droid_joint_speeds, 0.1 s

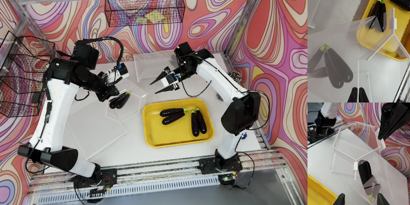R joints 22 105 103 -70 -69 -104, 292 -20 292, -24 91 -33, 77 39 51, 40. L joints -20 90 113 -91 21 42, 274 143 309, 20 -45 -87, -91 -42 1, 1. Camera -114 14 865, 50 -3 -86, -10 -99 -3

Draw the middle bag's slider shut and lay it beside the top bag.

[0.10, -0.13, -0.39, 0.61, 0.07, 0.36, 0.75, 0.00, 0.00, 0.00, 0.00, 0.00, 0.00, 1.00]
